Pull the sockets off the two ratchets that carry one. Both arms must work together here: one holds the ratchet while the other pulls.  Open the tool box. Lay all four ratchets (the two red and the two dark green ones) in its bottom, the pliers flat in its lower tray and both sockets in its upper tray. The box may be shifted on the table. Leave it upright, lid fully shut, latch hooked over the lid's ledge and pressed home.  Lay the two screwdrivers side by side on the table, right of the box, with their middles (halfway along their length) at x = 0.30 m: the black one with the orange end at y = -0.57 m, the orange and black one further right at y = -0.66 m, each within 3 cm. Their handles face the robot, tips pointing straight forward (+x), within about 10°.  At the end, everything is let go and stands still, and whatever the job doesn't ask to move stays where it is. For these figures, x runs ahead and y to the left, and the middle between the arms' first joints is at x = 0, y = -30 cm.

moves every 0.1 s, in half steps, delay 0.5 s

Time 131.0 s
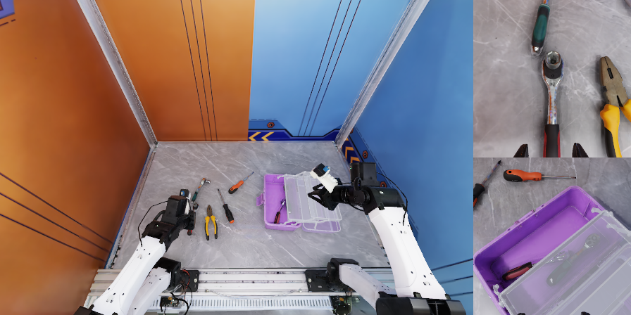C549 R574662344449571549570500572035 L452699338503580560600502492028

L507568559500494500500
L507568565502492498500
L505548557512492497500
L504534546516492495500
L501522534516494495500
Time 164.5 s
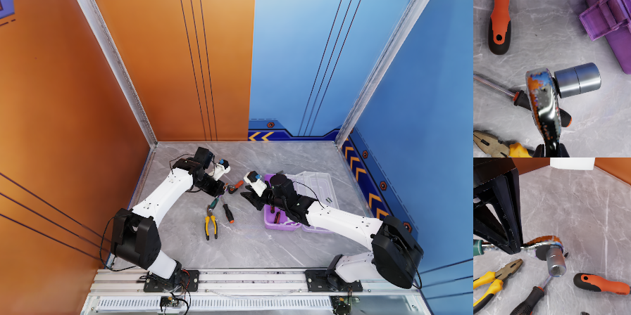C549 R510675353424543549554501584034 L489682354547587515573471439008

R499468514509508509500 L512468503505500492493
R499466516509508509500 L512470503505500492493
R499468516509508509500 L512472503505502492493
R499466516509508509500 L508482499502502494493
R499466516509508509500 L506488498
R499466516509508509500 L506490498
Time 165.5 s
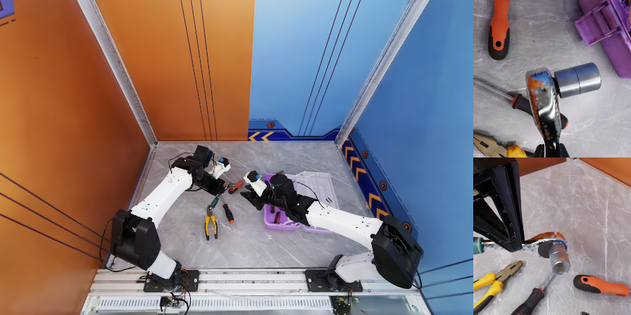C549 R510674353424542549554501584034 L489680354549586517573471439008

R498476506505502506500 L504490498
R498478506506502504500 L504492500
R498478506506502504500 L502494500
R498478506506502504500
R498478506506502504500
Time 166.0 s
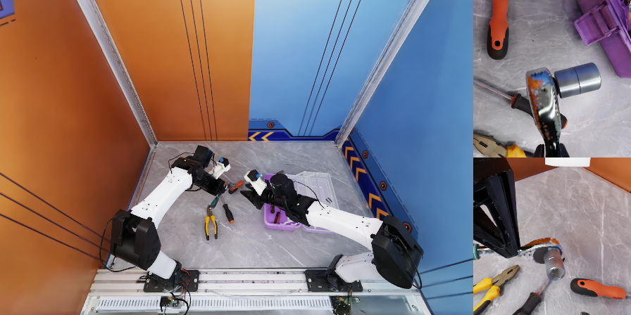C549 R510673354424541551556500583034 L490680354549586516573470438008

R498478506506502504500
R498480506506502504500
R498484502
R500488500
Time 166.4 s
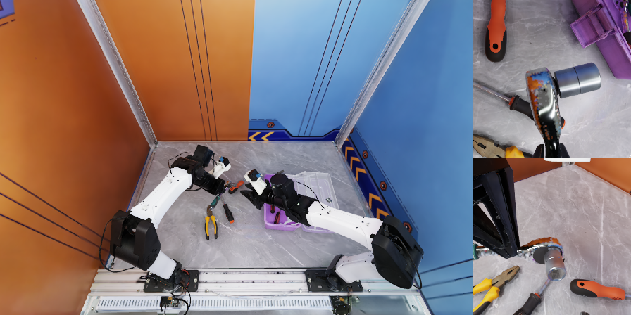C549 R510673354424540551556500583034 L490678354550585517572470438008

R500492500
R500492500
R500492500
R489502507502494506500
R479514516501490510500
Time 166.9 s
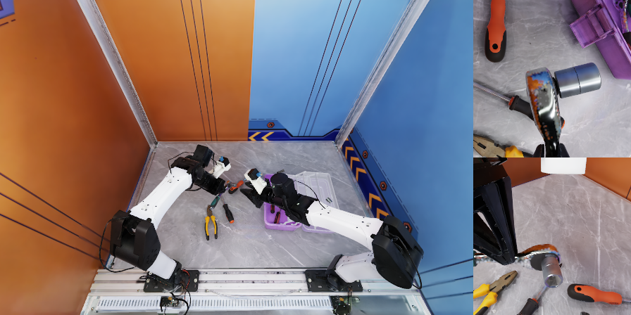C549 R510671355424539552557499582034 L490678354550585517572470438008

R468526523501484512500
R464538525499482512500
R466526521499484512500
R467506515501488510500
R469494512503492508500
R471496512504494506500
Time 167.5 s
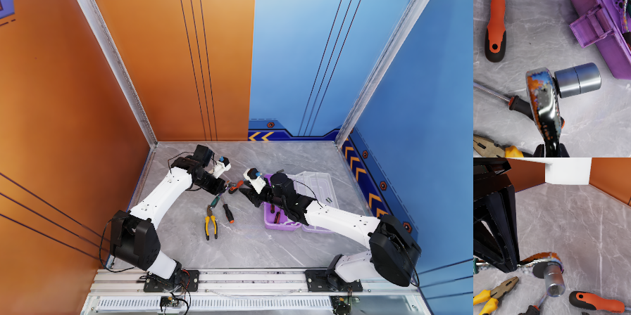C549 R508671356422536551555500584034 L490678354550585517572470438008

R471510512
R473520512
R480518504
R488512499
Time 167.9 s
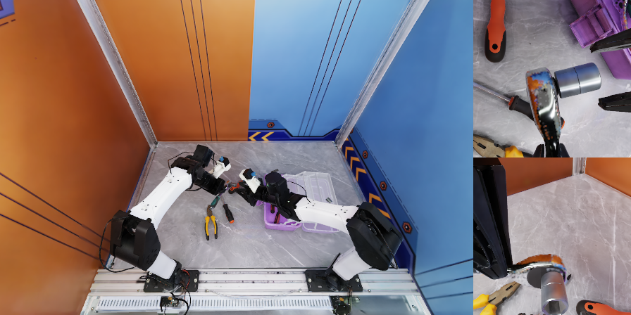C549 R503677360418534547550502586034 L490678354550585517572470438008

R494508498
R496510500
R496510498
R496510498
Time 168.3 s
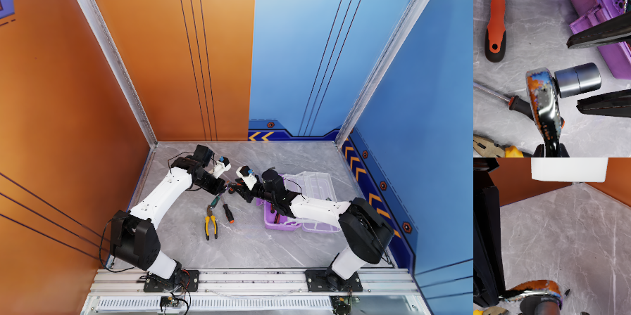C549 R499676363417531547550502587034 L490678354550585517572470438008

R496510498
R496510498
R496510498496498500466
R496510498496498500466
R498510500498500500484
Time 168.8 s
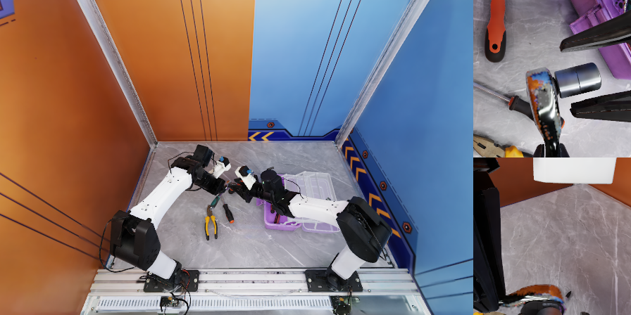C549 R499676363417531547549502587034 L490678354550585517572470438008

R500512502498500498484
R500510502498500498484
R500510502
R500510502
R506508498 L494504504
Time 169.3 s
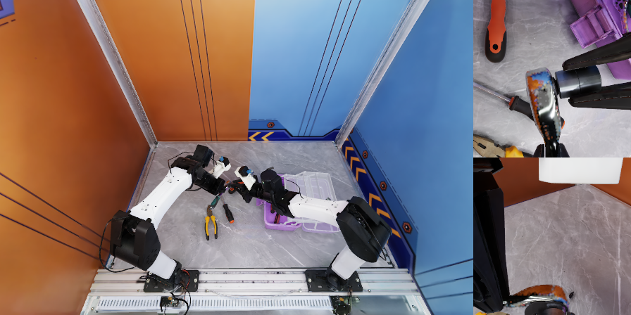C549 R498676363416531546549503587017 L490678354550585517572470438008

R512506495 L485506507
R519504491 L481508511
R521504488 L479510510
R525502484 L475512514
R532502480 L470516518
R536504479 L466520519500496506493
R538506479 L460524525499494508493
R540506479 L453528530501492512493
R540508481496502496490 L445532534501488514493
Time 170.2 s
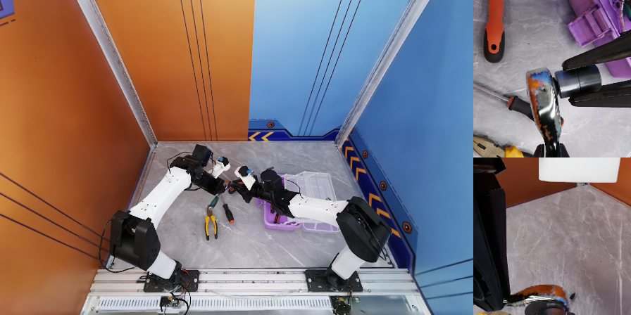C549 R498676362416530545548503588017 L490678354552584516571468437008

R540512481494500496490 L445534536501486516493
R539512483495500494490 L439538539500484520493
R542512481495500494490 L430540545500482522493
R541514483495502494490 L428542544502480522493
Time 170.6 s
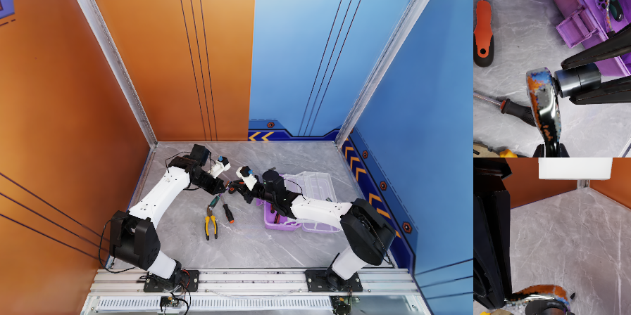C549 R499674361416529545548502588017 L491677353557581513566464434008

R539514483495502494490 L428542544502478524493
R537516485495500494490 L428542546502476526493
R535518487495500494490 L428544546502476528493
R527518488495500494490 L456536529500486520493
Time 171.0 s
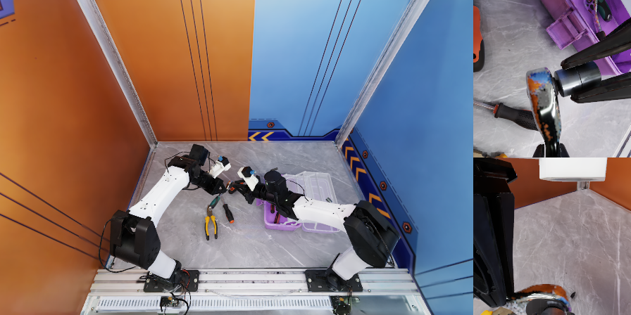C549 R500673360415528545548502588016 L492676353561579511562461432008

R519520486495498494490 L481528514499494514493
R517518485496498494490 L485526513497496510493
R517516485496500494490 L487524511497496508493
R517516487 L489524511497496508493
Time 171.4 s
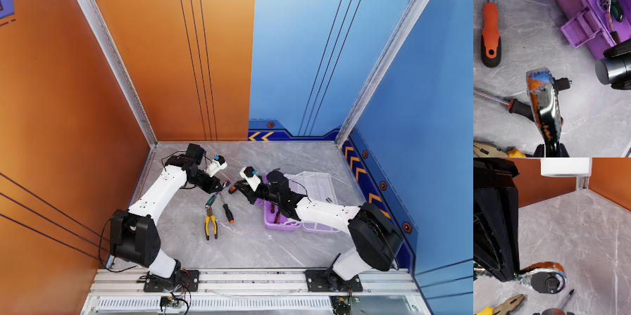C549 R503672360416528546548503587016 L486677356557581515567465435008

R517516485 L489524509497496508493
R517514487 L489524511497496508493
R517514487 L489524511497496508493
R517514487 L489522511497496508493
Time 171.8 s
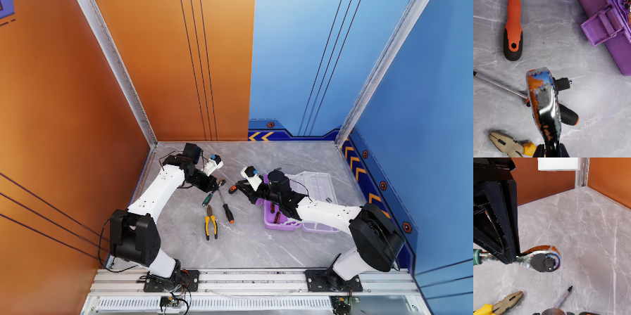C549 R503673360416529546549503587016 L483679358553583517570468437008

R517514487 L489522511497496508493
R517514487 L489522511497496508493
R515512489 L489524511497496508493
R510506495 L489524511497496508493
R506504498 L489520509498496506493
R506504500 L491516507500496506493
R504504500 L491514507
R504502500 L491514507
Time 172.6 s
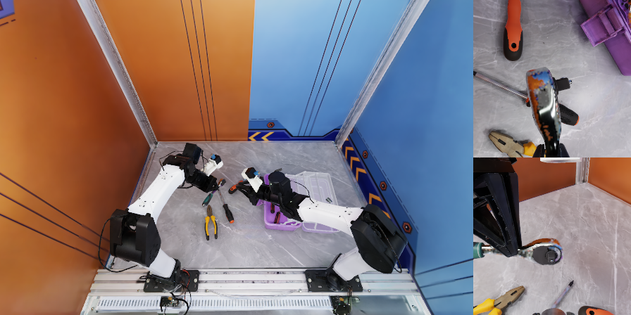C549 R505674358416531545549504587016 L483679358553583517570468437008

R504502500 L492514505
R504502500 L494514505
R504502500 L494514505
R504502500 L494514505
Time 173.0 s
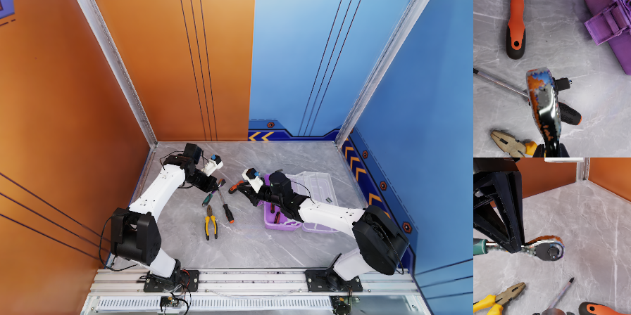C549 R505674358417532545548504587016 L482680358552584517571468437008

R504502500 L494514505
R535484485 L494514505
R567466471 L494514505
R601464472493504493490 L496514502
R612472481487506485490 L496512500
R623510496472510472490 L532508499498492506493
R630546503457514460490 L570506498499484510493
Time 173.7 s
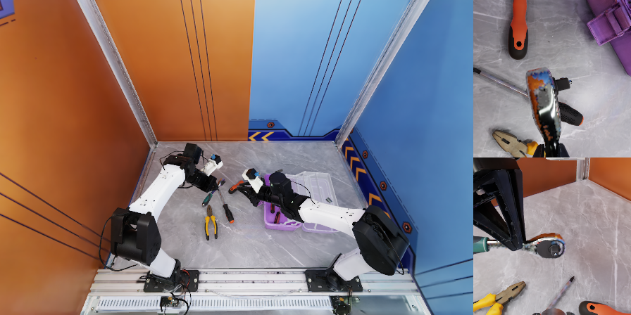C549 R506675357417532545549503587016 L482680358551584517572469437008

R636554509451516456490 L600504498501476512493
R638544507451516456490 L606500505503468512493
R638538501451514458490 L597494518505460514493
R639538497449512458490 L594490528507456515493
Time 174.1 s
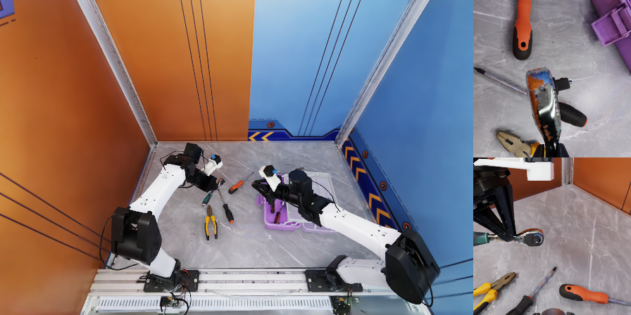C549 R523666356420533551554502584016 L482680359550585518573470438008

R639548497445512457490 L594490528509456515493
R639554495443512459490 L594492524509456515493
R641554493445514459490 L593494520509456517493
R643548494447516458490 L589494517507456517493
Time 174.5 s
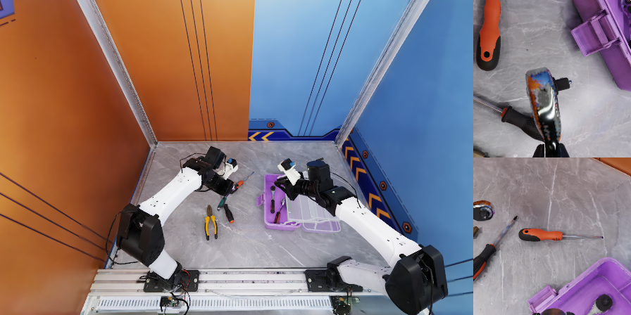C549 R547670361438557554567505574016 L499682355543588519577475442008

R637542493449516460490 L579502512505456518493
R631536495451516462490 L572512508504456522493
R609532491456512468490 L556532505504454524493
R587530487460508475490 L544546500504454528493
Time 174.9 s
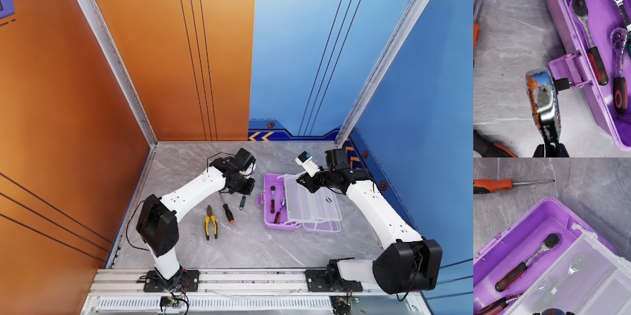C549 R572673365457578546577504563016 L518681357534590527586482453008

R550524482469504483490 L522550498502460526493
R524518482477500492490 L508544501502464524493
R505514482482498497490 L484526503502474520493
R501512488486498499490 L473508506505482516493
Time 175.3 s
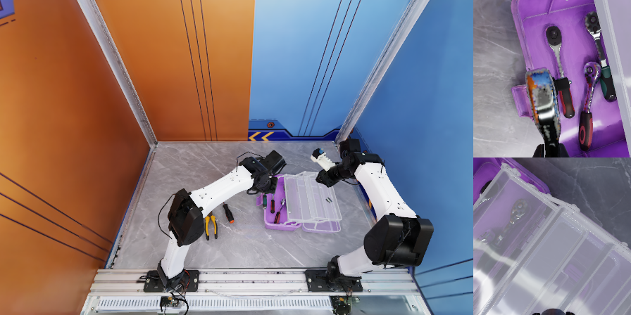C549 R594677368479592534585500553016 L538681358524591534593487467008

R499510492488500501490 L469498506505488512493
R498510494488500501490 L473494506505492510493
R498510494488500501490 L477494506505494508493
R498510494488500503490 L479494506505496508493
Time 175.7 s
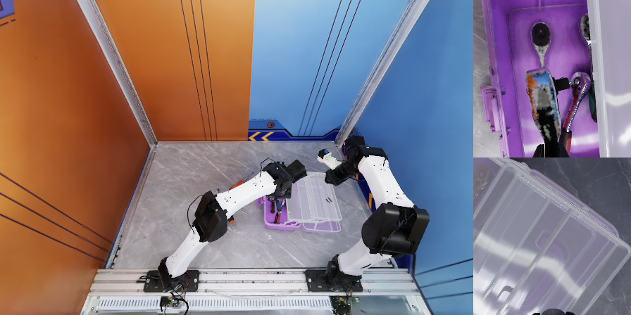C549 R603679367488596526586497550016 L548689357512592537598495481008

R496510494490500503490 L479496506505496508493
R496510494490500503490 L479494506505496508493
R496510494490498503490 L479496506505496508493
R496510494490500503490 L479494506505496508493
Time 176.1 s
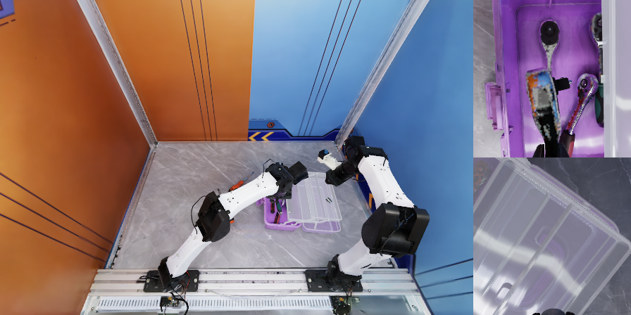C549 R603679367489596525586497550016 L547690357508593537599497486008

R496510494488500503490 L479494506503496508493
R496510494490500503490 L479496506503496508493
R496510494490500503490 L479496506503496508493
R496510496490500503490 L479496506505496508493
R496510494490500503490 L481494507505496508493
R496510494490500503490 L479496506505496508493
R496510494490500503490 L479496506503496508493
R496510494490500503490 L479496506503498508493
R496510494490500503490 L479496506503498508493
R496510496490500503490 L482496505503498508493
R498508498492500501490 L482496505503498508493
R498504498 L482496505503498508493
L482496505503498508493
L482496505503498508493
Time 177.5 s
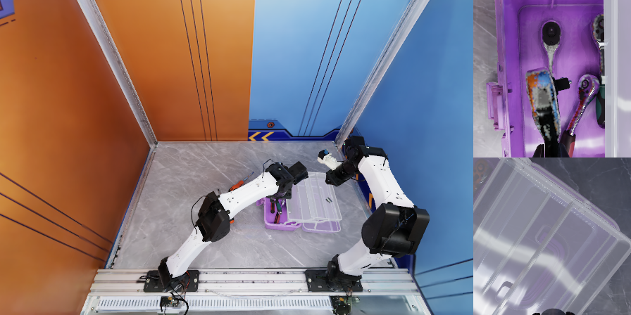C549 R603679367489596524586497551016 L547690357507592537599497486008

L484494505503498508493
L488494503504498506493
L494496504
L494502502
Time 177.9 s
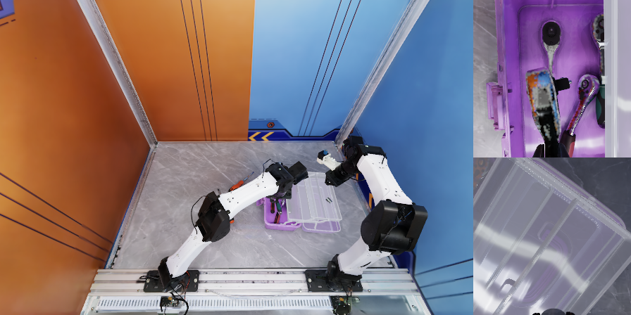C549 R603680366489597521586499551016 L547690357507592537599497486008

L496502502
L496502502
L496504502
R500516502 L496528504500500506493
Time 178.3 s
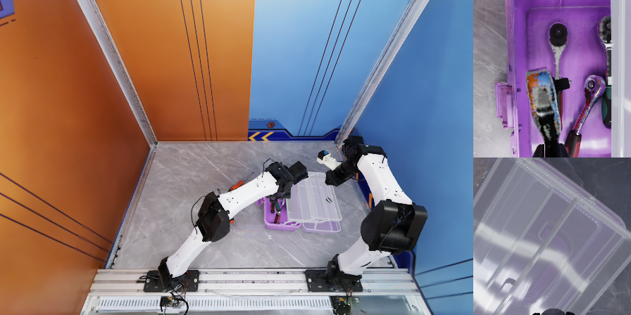C549 R603680366489597521586499551016 L545689357505592538599500487008

R500532504500498500490 L496554504499500512493
R502546506 L496578502499500518493
R502560504498496500490 L496598502498502520493
R500558504 L496602504496504522493
R500550504 L496594502496506520493
R500538504 L498578502499514516493
R500532502 L496566500501520516493
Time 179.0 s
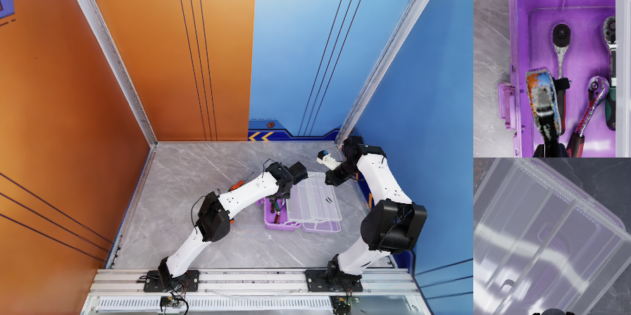C549 R603680367489597521586499551016 L545689357504592539599501487008

R500528500 L494552500501518512493
R498528496 L500540500501514508493
R498526496 L500534500502510506493
R498526494 L498530500502506506493
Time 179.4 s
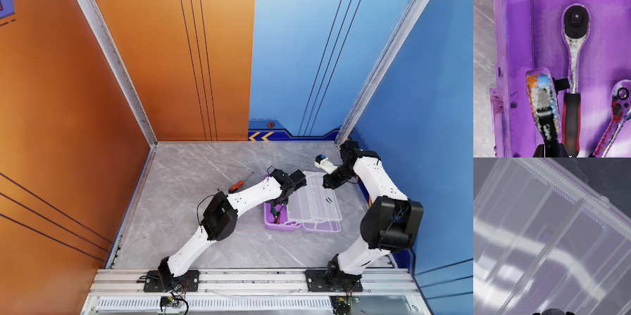C549 R603688367488597520586500551016 L544704358495593536599511487008

R498524494 L496532498500506506493
R498524494 L494532496500504506493
R498522494 L494532496500504506493
R498520494 L492530495500504506493
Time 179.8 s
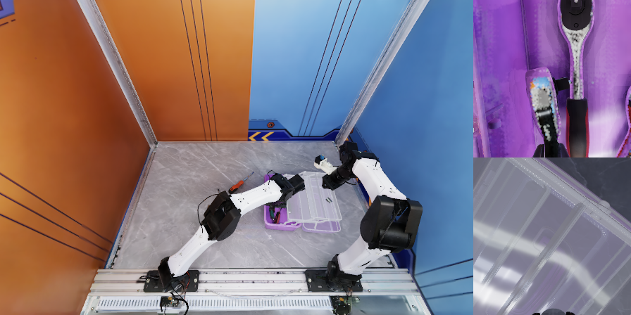C549 R603690368489597521586499551016 L543710358493593536597514481008

R499520492 L494528496500504506493
R499520492 L494526496500504506493
R497520492498498502514 L494522496500504506514
R497520492498498502511 L492522495499504508509
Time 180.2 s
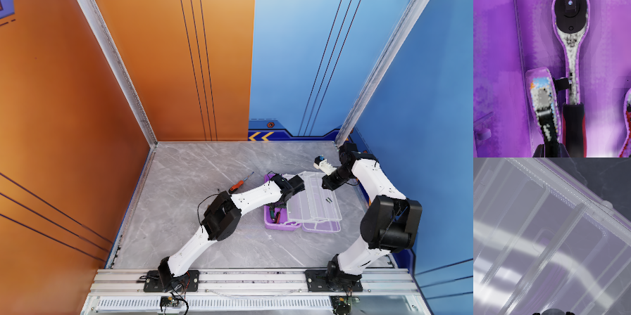C549 R603691368489597521586499551016 L544711359494593537597514480008

R497520492498498502509 L493522493497504508506
R498512494 L489522493497504510500
R498508496 L489522493497504508500
R498506496 L489522493497504508500
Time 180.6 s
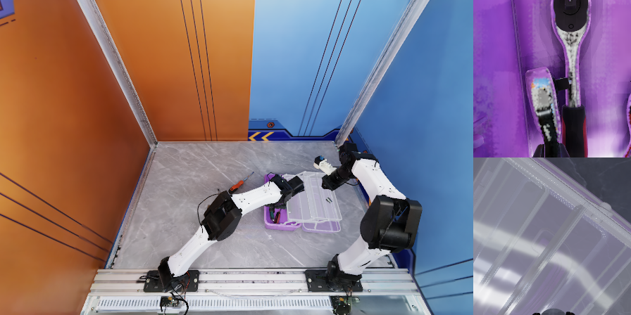C549 R603691368489597521586499552017 L544713359494593537597514480009

R498506496 L489524493497504508500
R498478496 L491496491498496506500
R498450496 L493468491498488502500
R497430488 L495436492498486496500
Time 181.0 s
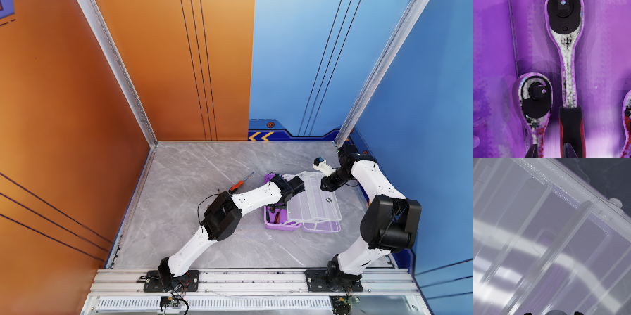C549 R603692367489597521585499552027 L544713359495592538597514480016

R497418484 L495418492501484490500
R492432445510516505500 L481416484499488490500
R489440413521532508500 L475404482497490486500
R485444384533546511500 L446408478499488484500
R485446382541554513500 L422424470501488484500
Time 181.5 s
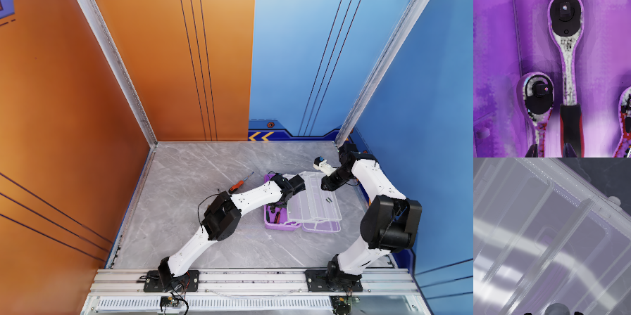C549 R603690368489597520585499552027 L545708359496592539598512482016

R488454397545556514500 L385466463499484490508
R490464403545558516500 L372498468501482492508
R491468409541556515500 L370518471501482492510
R495470413539556515500 L372520474503482490506
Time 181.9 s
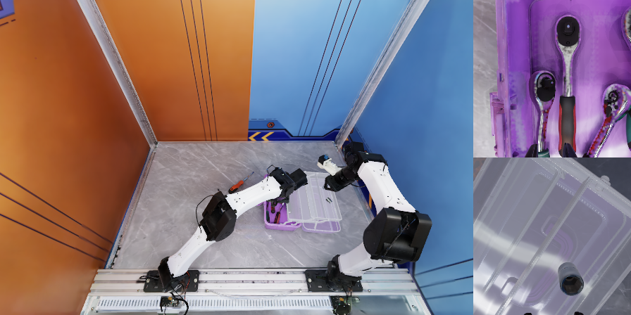C549 R602682359490596526589497546027 L544698359498592540599507487016

R500476430531548513500 L376516476505482490508
R501488440521540512500 L376514476507482489505
R503496466511528509500 L374516474507484491507
R505504484504520506500 L370520471506484495505
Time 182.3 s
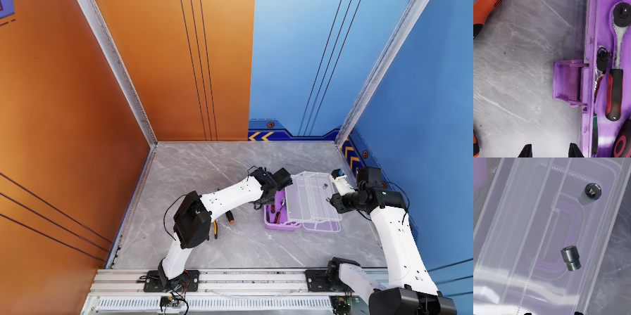C549 R600675339495587548597494522027 L524692351497592539600506494025

R508504497502514504500 L376520472504486496507
R508500501502510502500 L380522472504488498500
R506498502504506500500 L401522478502492500500
R504498502504506500500 L419522479
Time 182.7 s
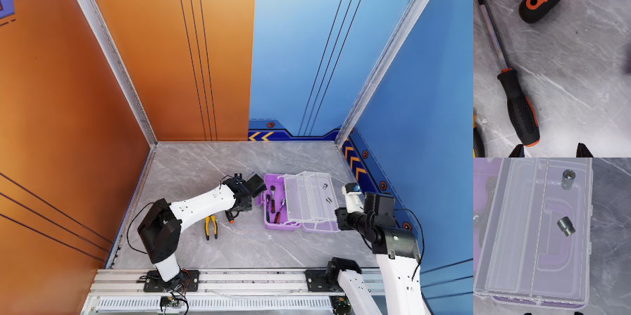C549 R598670327502577564600497501027 L502694346494592540600504504035

R504498502504506500500 L457518488
R506498502504506500500 L481518490
R504498502 L496516494498506500500
R504498502 L499518492
